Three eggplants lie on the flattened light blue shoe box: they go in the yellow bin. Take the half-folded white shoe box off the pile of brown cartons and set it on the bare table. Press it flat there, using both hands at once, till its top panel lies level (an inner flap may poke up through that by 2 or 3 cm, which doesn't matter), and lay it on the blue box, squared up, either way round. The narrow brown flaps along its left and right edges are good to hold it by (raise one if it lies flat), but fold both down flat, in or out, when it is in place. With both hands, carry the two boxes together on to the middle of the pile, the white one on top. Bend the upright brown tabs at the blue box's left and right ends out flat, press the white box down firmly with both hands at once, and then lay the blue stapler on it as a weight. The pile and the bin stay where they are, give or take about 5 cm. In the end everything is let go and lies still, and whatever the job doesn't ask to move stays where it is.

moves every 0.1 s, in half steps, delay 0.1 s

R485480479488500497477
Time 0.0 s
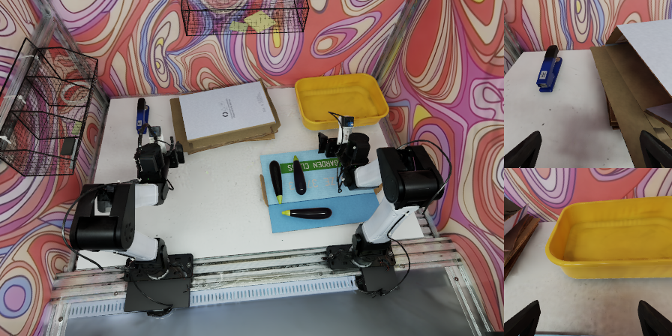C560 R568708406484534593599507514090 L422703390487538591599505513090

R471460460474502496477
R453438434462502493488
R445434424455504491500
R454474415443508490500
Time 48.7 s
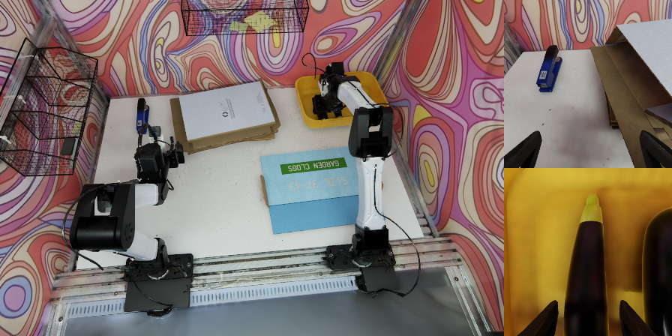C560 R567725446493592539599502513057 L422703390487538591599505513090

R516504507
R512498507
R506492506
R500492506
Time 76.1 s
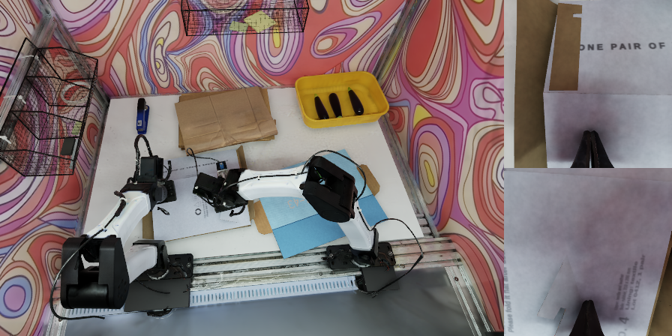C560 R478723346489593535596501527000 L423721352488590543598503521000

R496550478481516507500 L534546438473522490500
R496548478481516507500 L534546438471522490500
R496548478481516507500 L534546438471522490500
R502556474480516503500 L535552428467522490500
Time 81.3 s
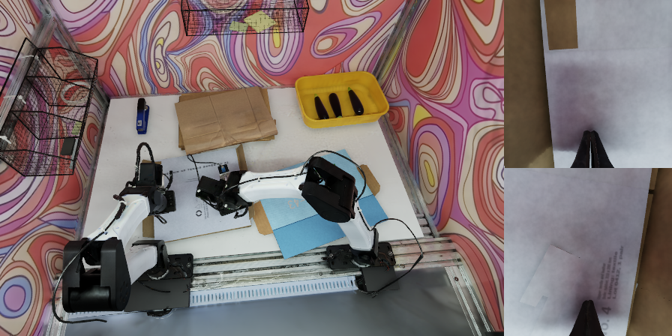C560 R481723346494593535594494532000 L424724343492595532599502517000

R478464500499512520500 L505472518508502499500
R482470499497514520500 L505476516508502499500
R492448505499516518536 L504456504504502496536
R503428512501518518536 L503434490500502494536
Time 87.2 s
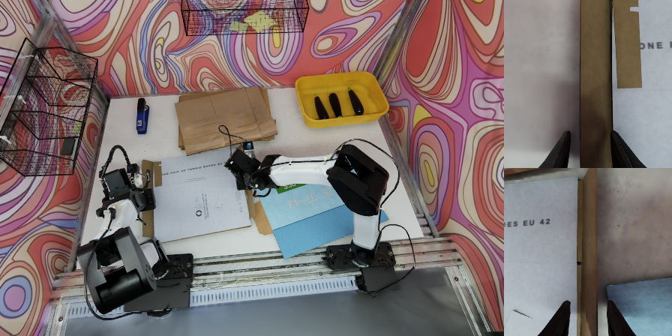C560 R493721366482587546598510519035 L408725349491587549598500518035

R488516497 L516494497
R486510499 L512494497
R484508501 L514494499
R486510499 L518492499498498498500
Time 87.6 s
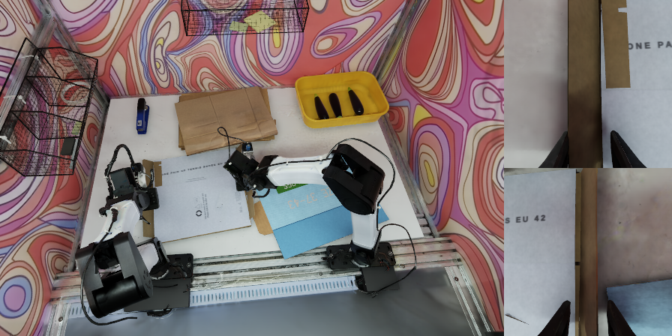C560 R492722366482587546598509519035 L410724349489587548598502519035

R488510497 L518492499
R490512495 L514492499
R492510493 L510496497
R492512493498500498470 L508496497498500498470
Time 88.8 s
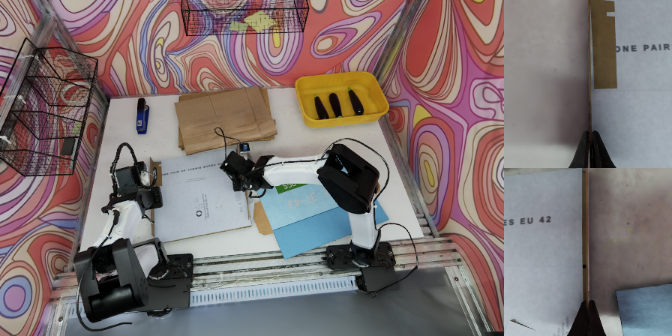C560 R490722366483587546598509519002 L413723349491587549598500519002

R504504496
R504504498
R504504498
R504504498
R504504496
R504504498
R504504498
R504504498
R504504496
R504504496
R504504498
R513498487 L506504478496500500499
R522494475 L513508455490500497499
R533492462498500494498 L514508441488498501499
R545490453497502492498 L517516429482498501499
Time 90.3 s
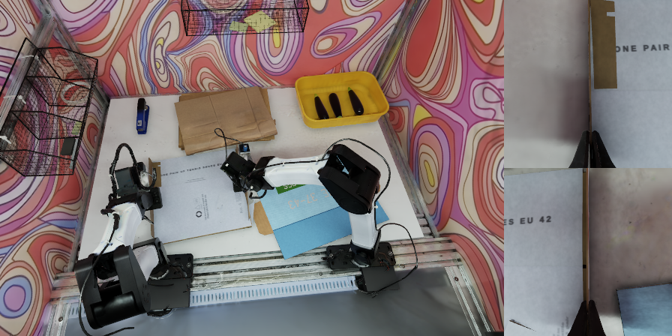C560 R490722364481587546597511520002 L413721346489587548598501521002

R559474460495502488498 L521508433482498505499
R573462467495502484498 L522494441481496507499
R579436484497502484498 L525466462487496511499
R583416496501502484498 L525434486495496516499
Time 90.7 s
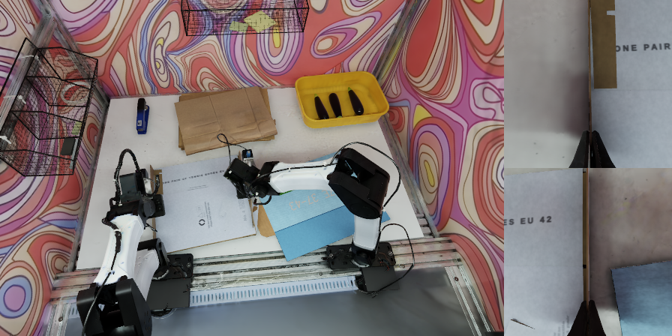C560 R494720358482588543597510521002 L418718340487589544598504521002

R584416508505502484498 L538428505501496510499
R583426514507500484498 L549442512504496500499
R577434519509500485498 L555450522510498497499
R567448519509500487498 L542460525512500495499
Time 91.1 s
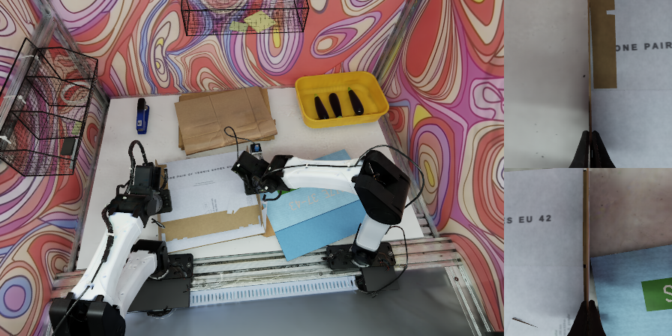C560 R502710358485589543598507521002 L426708340485589544598506521002

R574454525509500485498 L554464528512498497499
R584458530511498483498 L568470527510498499499
R598456533514496479498 L586468528510496503499
R578460528513498485498 L562476526512496501499
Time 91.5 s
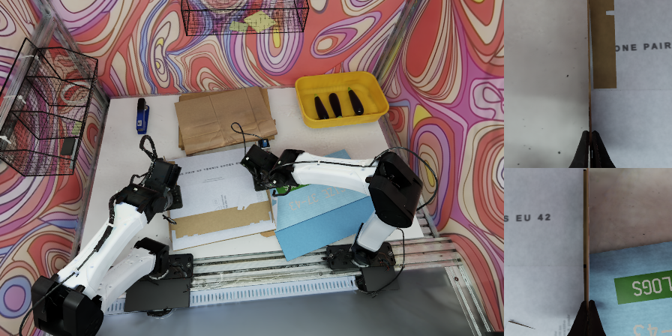C560 R511707360490590543598500522002 L436705341485589544598507521002

R576460529513496485498 L561480520512494501499
R578462534515494485498 L565482517510492503499
R592462537515494481498 L579480520508492507499
R596462537515494481498 L588480524510494503499
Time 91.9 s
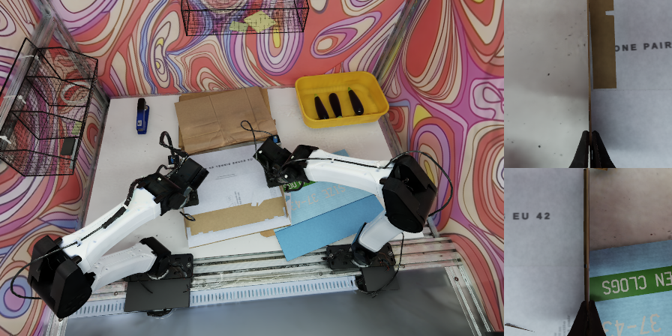C560 R522706363495589544597494524002 L447703343481588543597510523002

R590462536515494481498 L587486520508492501499
R584462534517492483498 L587484518510492499499
R566464529515494487498 L571486517510494499499
R566466525515494489498 L571490515508494499499
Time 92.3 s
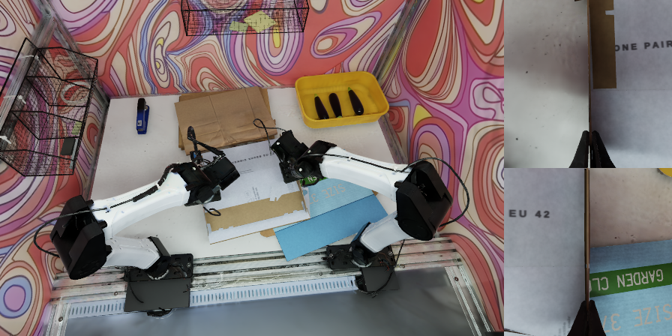C560 R534704366502589546595485526002 L461702345479588542596511525002

R569468523515494491498 L577490512508496501499
R581470522517492491498 L591490513508496503499
R561468520516494495498 L569494511508496501499
R557470520516492495498 L566496507508496501499
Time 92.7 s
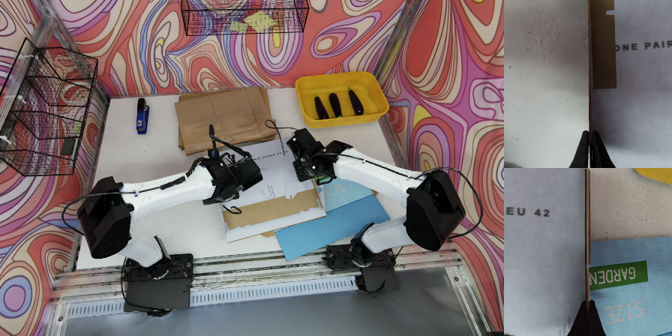C560 R546704368506588548594479527002 L473701345477588542596512527002

R559472520516492495498 L568496503508494503499
R575476517515490493498 L586498502506494504499
R555472514514492495498 L566502503506496502499
R553472514515490493498 L564502501506496502499
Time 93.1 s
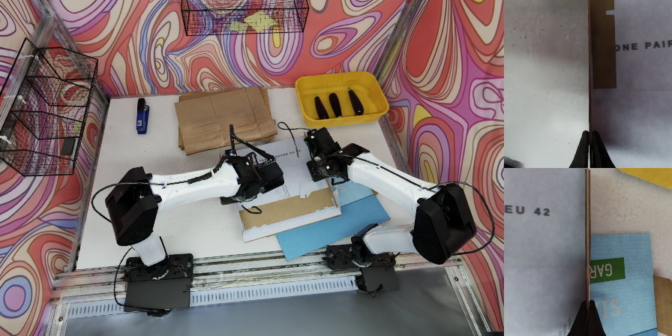C560 R557704369509587549592474529002 L485702345475588541595514528002

R559476514515490493498 L566500499506494504499
R577478514515490491498 L586502500506494504499
R557476512515490493498 L566504501506496504499
R553474516517488493498 L557502492503496508499
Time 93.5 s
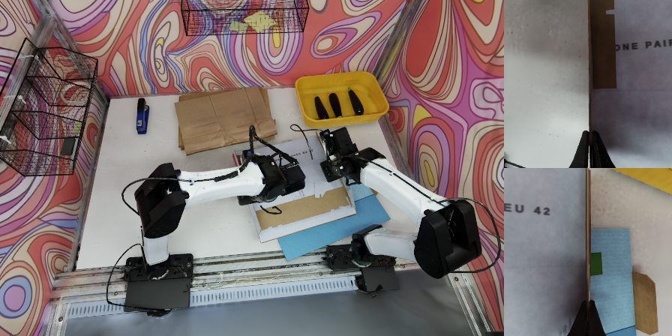C560 R568704369512585551591470529002 L497702345472587541594516529002

R561474522519488493498 L553498486501494516499
R569474523521488493498 L557500484499494520499
R569478517521488489498 L561516484499496516499
R561486512519490489498 L559526482499496510499
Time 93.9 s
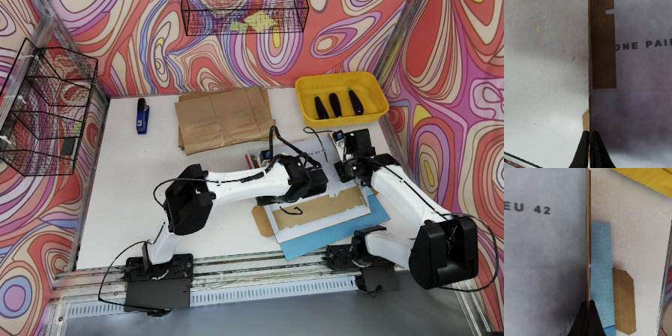C560 R578705369513584553589467531002 L508701344468586540593521531002

R555488510519490487498 L557530482500496506499
R542506495513492489498 L544542477499496510499
R527522480509492491498 L530554472499496512499
R513516483507494492498 L514546477499498512499
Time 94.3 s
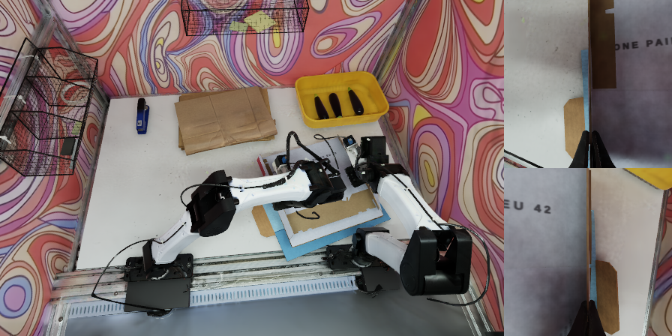C560 R587710367516582554588463531002 L517706341465585539592524531002

R507500492506494494498 L505532486501498508499
R504484504508494497498 L500512500
R504482506510496497498 L500504504506498502499
R504482506508496497498 L500504504
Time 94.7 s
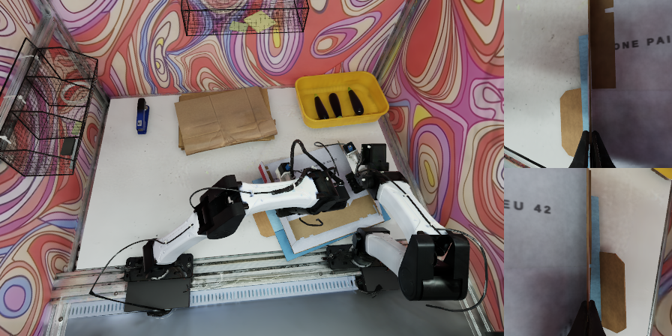C560 R587712365516583554587462532002 L518709339463585537591526531002

R503488514514496497498 L502520504506498500499
R502494522520496497498 L506534504
R503510520518496497498 L504546502
R503516520516496497498 L502556500
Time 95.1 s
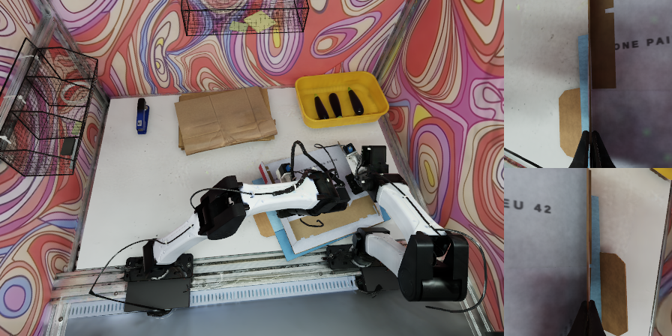C560 R587715365516582555587461531002 L518711339463584539591526532002

R501520514510496497498 L500554500
R501518508508496499498 L500546500500500502499
R502516502504496498498 L498540502
R502510502 L496532502
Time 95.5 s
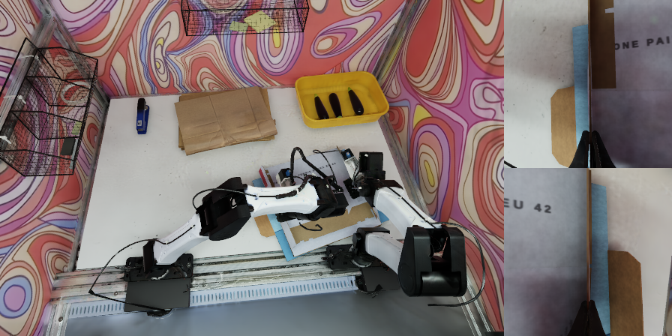C560 R588720364517581556587461531002 L518716338463584539591526532002

R500502504 L496524502
R500498504 L496520502
R500496504504496498534 L496518502
R500496504504496498534 L496518502
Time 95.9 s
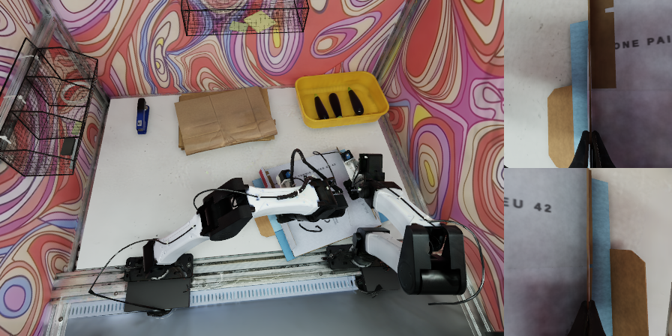C560 R588721364516581556586461532012 L518717338463584539591525532002

R500496504504498498523 L496518502
R502494504 L496516502
R502494504 L496510502
R502494504 L496504500
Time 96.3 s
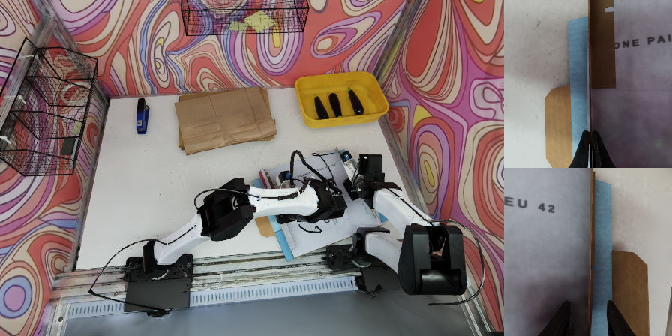C560 R587721364516581557586460533034 L518720338463584539591526532002

R494492500497502512500
R488490495493500520500
R482490493490500525500
R482486497492498522500
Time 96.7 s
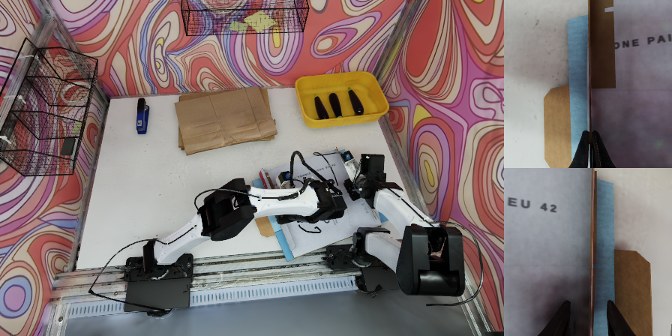C560 R587721364511583555588466534034 L518720338463584539591526532002

R480484499492498529500
R480482497489500535500 L496498500
R484484499490500529500 L496496500
R484488501488500531500 L496496500
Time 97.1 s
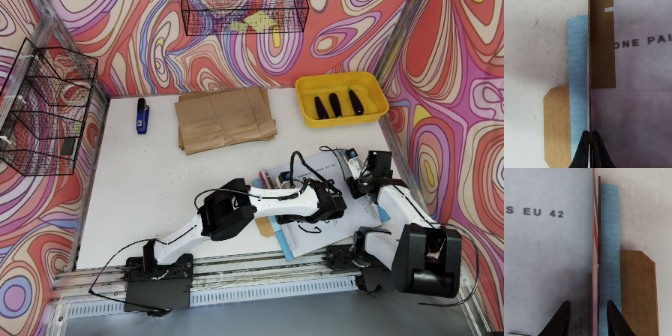C560 R585719364501585553592478534034 L518720338463584539591526532002

R488494497486500533500 L498496500
R492494497488502525500 L498496500
R490492499493498518500 L498496500
R486492499495496510500 L498496502
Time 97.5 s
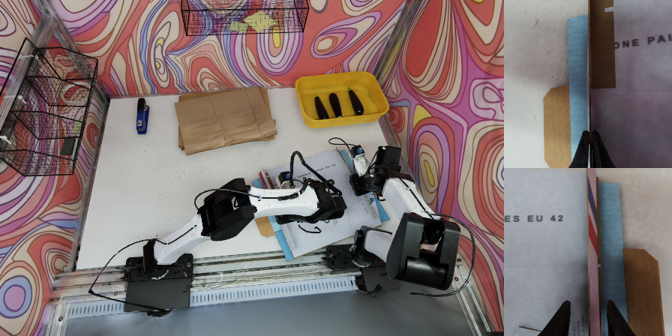C560 R585719363492587549594491532034 L518720338463584539591526532002

R490492499496496506500 L498496500
R494492502
R496492504
R496494504
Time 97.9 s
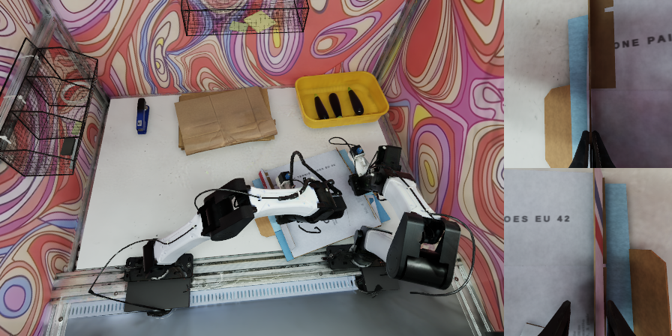C560 R584718363489587548594493533034 L518720338462584539591526532002

hold
hold
hold
hold
